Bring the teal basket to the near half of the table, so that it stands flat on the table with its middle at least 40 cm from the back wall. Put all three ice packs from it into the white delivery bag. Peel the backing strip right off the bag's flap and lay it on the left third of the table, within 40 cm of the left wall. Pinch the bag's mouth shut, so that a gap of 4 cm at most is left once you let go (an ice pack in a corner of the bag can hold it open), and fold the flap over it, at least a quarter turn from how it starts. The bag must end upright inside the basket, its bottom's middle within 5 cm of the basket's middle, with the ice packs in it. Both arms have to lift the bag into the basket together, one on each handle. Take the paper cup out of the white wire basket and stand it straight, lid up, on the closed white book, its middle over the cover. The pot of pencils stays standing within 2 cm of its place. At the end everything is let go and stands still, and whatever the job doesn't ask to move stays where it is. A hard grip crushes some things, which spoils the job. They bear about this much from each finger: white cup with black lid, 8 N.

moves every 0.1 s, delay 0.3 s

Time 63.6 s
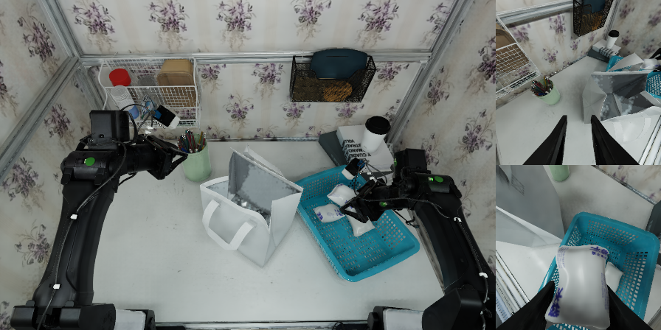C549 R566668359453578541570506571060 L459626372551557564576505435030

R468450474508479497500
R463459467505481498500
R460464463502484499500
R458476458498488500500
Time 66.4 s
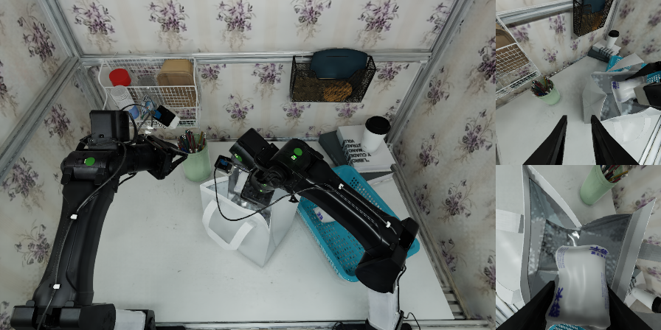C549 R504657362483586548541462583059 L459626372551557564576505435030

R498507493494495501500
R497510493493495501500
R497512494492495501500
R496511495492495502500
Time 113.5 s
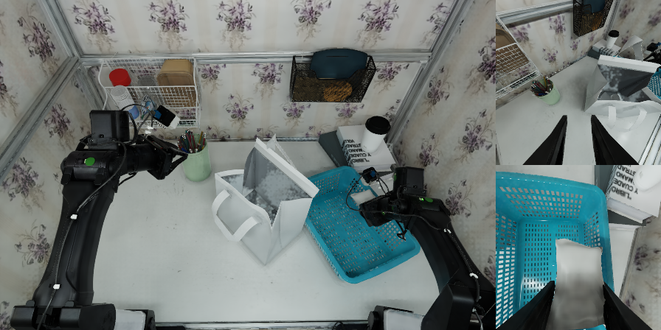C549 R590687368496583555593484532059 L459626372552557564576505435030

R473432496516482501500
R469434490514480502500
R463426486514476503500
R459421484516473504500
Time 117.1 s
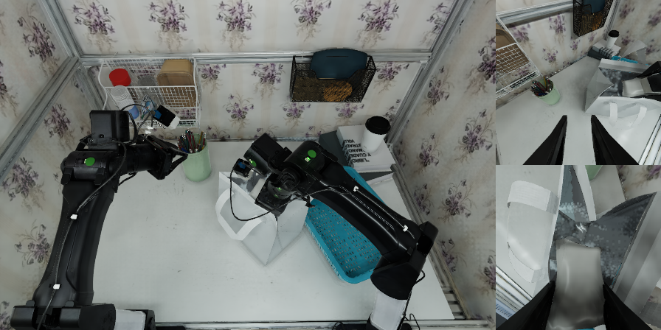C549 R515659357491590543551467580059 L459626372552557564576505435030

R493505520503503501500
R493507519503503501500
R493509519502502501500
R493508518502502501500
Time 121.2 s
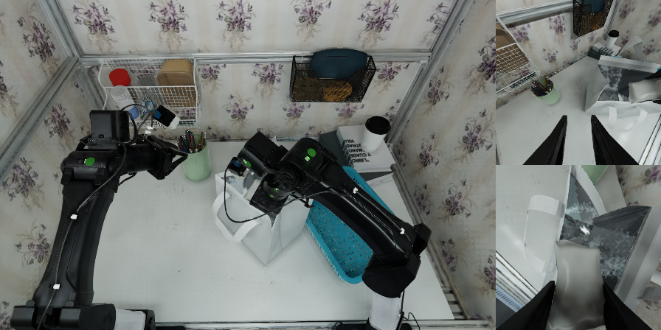C549 R512653352489590542553470580059 L459626372552557564576505435030

R487473510510501512500
R490479510509502509500
R492488509506501506500
R494495507504501504500
R495499505
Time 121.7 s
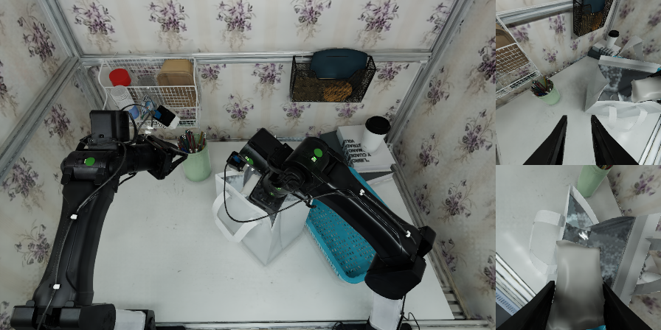C549 R510648353482587547555469578059 L459626372552557564576505435030

R497501503
R499503501
R501504500
R501504500
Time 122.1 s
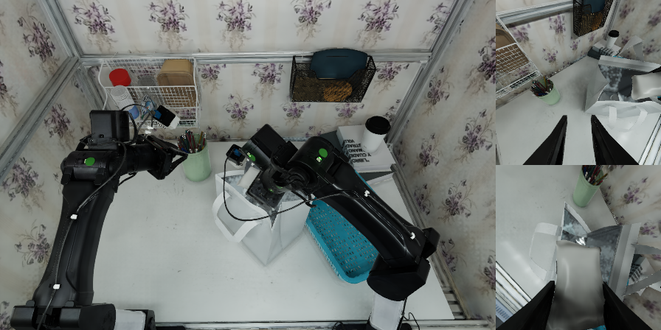C549 R508645355478583551557469576059 L459626372552557564576505435030

R501504499
R501502500
hold
hold
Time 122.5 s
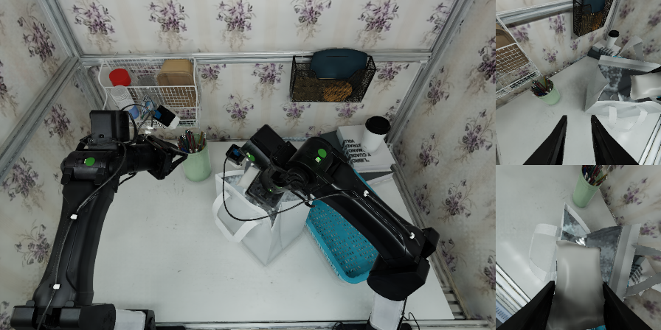C549 R508645355478583551557468576059 L459626372552557564576505435030

hold
R504501507
R507503514499500500500
R509504518498499500500
R510506522
R506511518497498498500
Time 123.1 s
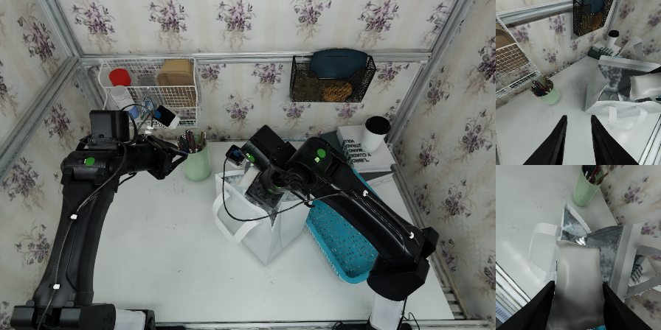C549 R508646356479583551558469576059 L459626372552557564576505435030

R501517514496497497500
R496525509494498495500
R494532508493499493500
R494529507494499493500
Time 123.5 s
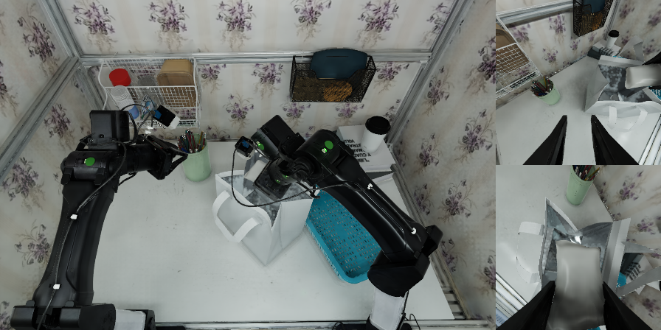C549 R513646362480583551560469574059 L459626372552557564576505435030

R495530505495499493500
R497527504496499493500
R497525504497499493500
R497517504498499495500
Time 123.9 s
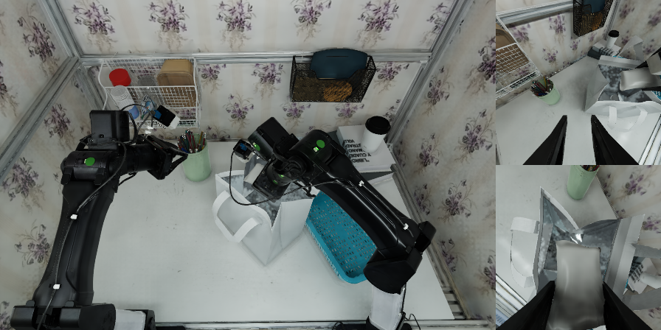C549 R512651363483586548558470575059 L459626372552557564576505435030

R497516505498499495500
R497518505498499494500
R497522505497500493500
R497524504497499493500
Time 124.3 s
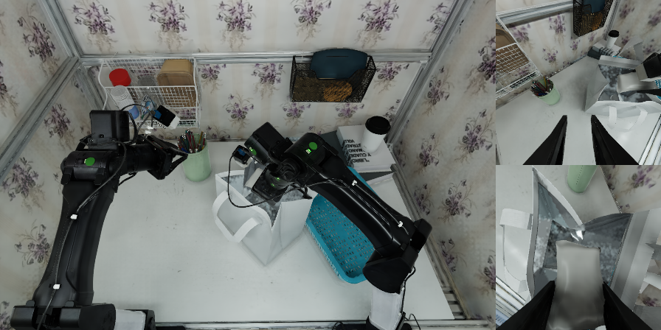C549 R513655363486588546557469576059 L459626372552557564576505435030

R496524503497499493500
R496521502497499494500
R496515502498499495500
R496513502498499496500
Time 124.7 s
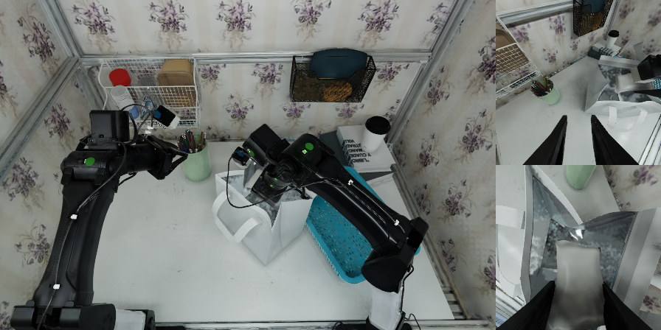C549 R513657364489588546557468576059 L459626372552557564576505435030

R496513502498499496500
R496513502498499496500
R496513502498499496500
R496511501498499497500
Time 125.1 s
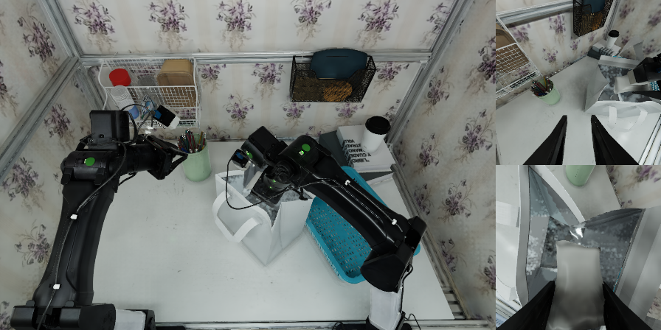C549 R513659364490589545557467576059 L459626372552557564576505435030

R498506500
hold
hold
hold
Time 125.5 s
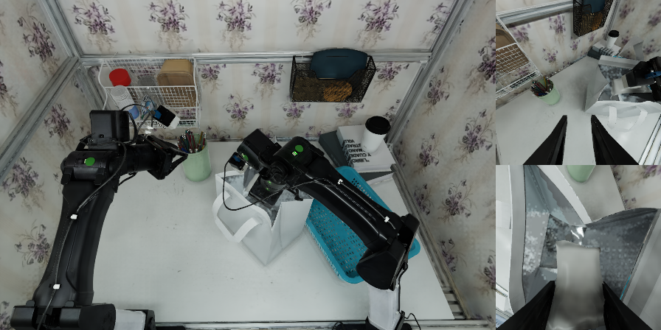C549 R512662364493590544555467577059 L459626372552557564576505435030

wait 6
R498505501497500501500
R496512503494500503500
R494518505491499504500
R492524507489498504500
R494528509491494502500
R495529509493490501500
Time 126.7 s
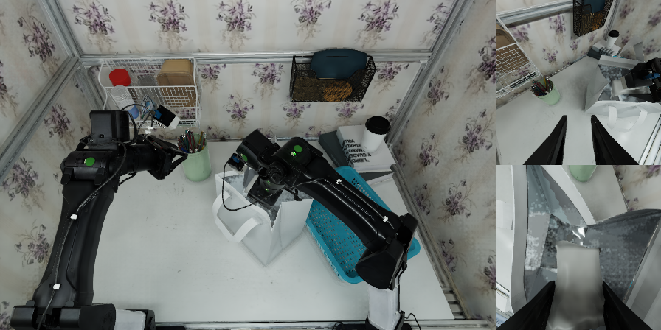C549 R511663364492590542555469578059 L459626372552557564576505435030

R496528507495487499500
R498524506496486498500
R500522506497490496500
R503524505496493494500
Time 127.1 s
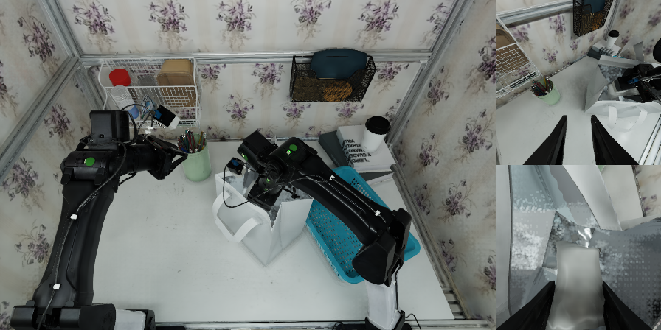C549 R511670365490593534550475583059 L459626372552557564576505435030

R505530501494498493500
R506537499491501492500
R507540498491503492500
R506537498492504493500
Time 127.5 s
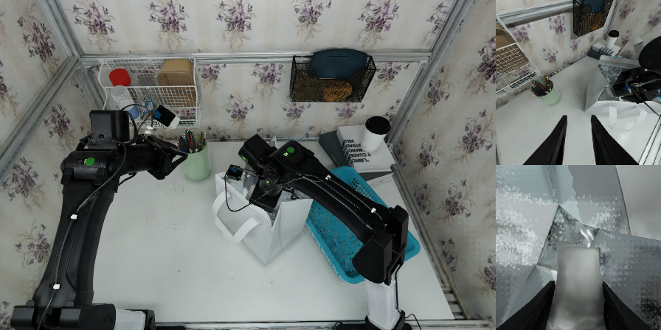C549 R512675366491594532541474588059 L459626372552557564576505435030

R506532498493504495500
R504521499495504497500
R503518500497504498500
R502517500497504498500
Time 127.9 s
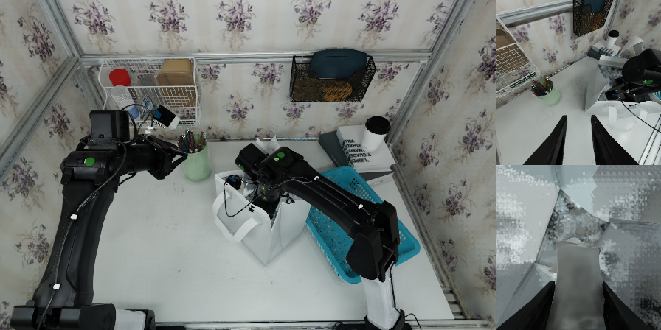C549 R513685365498597525539477589059 L459626372552557564576505435030

R503519499497504498500
R503518500497503498500
R504519500497503498500
R503518500497503498500
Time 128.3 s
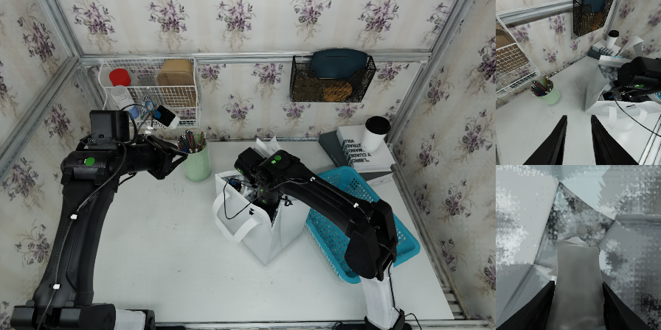C549 R514688364500597524540478589059 L459626372552557564576505435030

R503517499497503498500
R503514500497503498519
R503512500497503498519
R503511499497503498512
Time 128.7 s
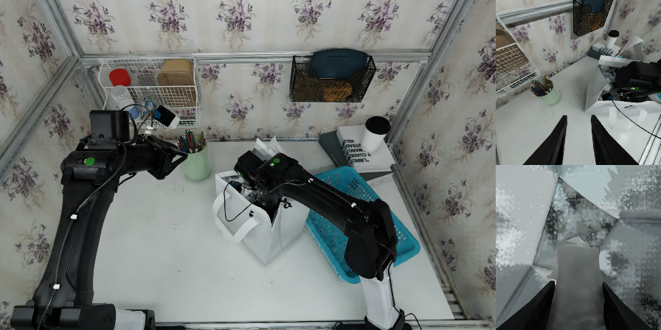C549 R514691364501597523540478589059 L459626372552557564576505435030

R503512498496503499500
R503512498496503499500
R503512497496502499500
R502511496496502499500
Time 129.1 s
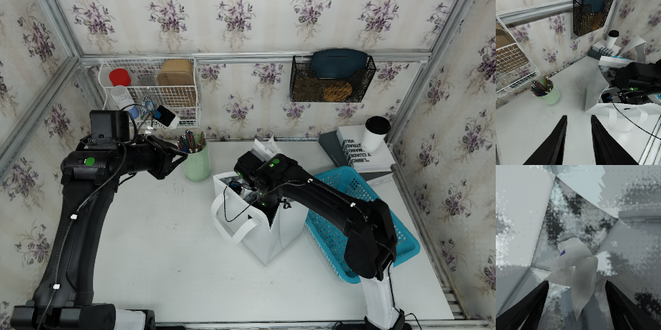C549 R514691365501597525540477588077 L459626372552557564576505435030

R501510496497501499500
R501509497497501498495
R502508497498501498495
R501505498498500499490
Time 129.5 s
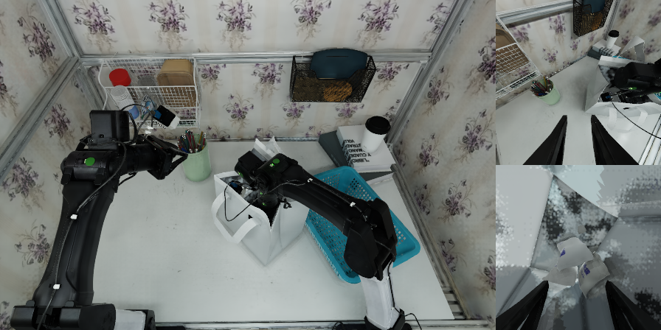C549 R514692365502597524542478588077 L459626372552557564576505435030

R500495499501499501490
R497486502503499503490
R497486503503499503490
R498486503503499503490
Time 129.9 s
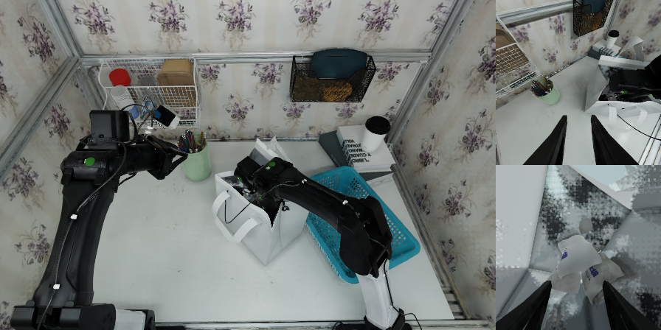C549 R515698364506598519543480588067 L459626372552557564576505435030

R498487503503499502490
R498488502503499502490
R498489502503499502490
R500492500502499501490
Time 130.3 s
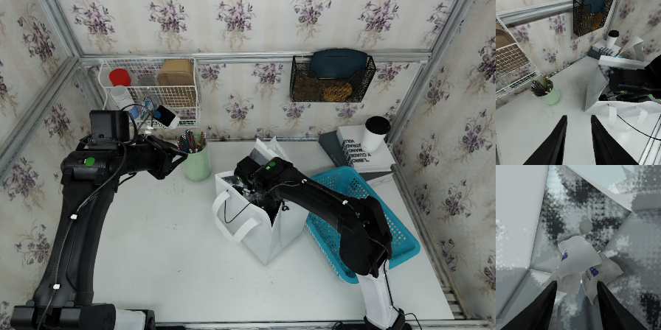C549 R515697364505598519543480588052 L459626372552557564576505435030

R500496500501499500493
hold
R500503500
R500503499
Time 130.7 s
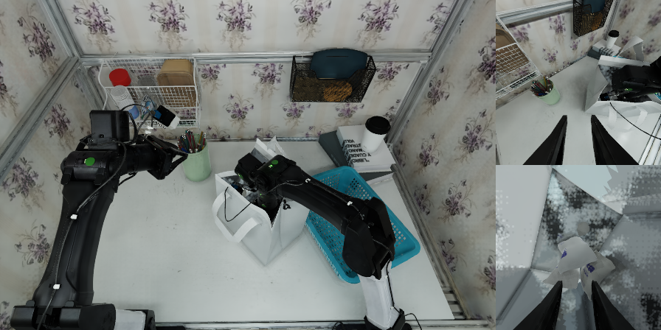C549 R514694365503598522543479588037 L459626372552557564576505435030

R500503499
R500503499
R500503499
R501503499
R501503500
R501503500
R501503500
R501503500
R501503500
R500503500
R500503500
R500503500
R500503500
R500503500
R500502500
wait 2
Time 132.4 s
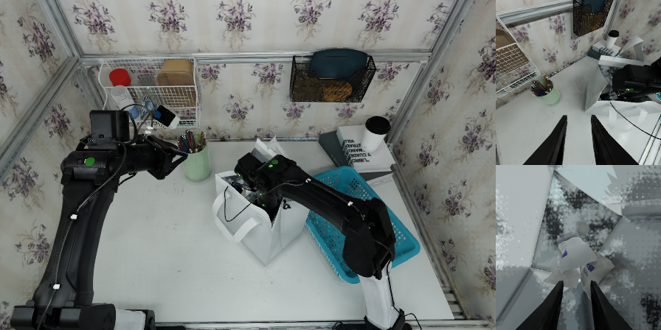C549 R514694365502598522543479588036 L459626372552557564576505435030

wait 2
R500489502501500501500 L500500500496497495493
R501478503501499503500 L500500500492493490493
R499469504503498504500 L500500500488490486500
R500466504504497505500 L500500500486489484500
